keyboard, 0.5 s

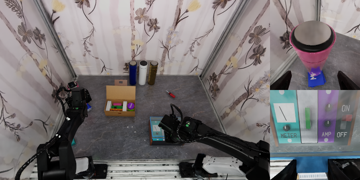R 213 752 256, 1 98 19, 100 -1 -1, 51. L -350 688 498, -45 48 75, 86 1 51, 85. Camera 882, 1 78 62, 100 -1 0

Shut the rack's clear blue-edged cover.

R> f24 s5 k2 x5
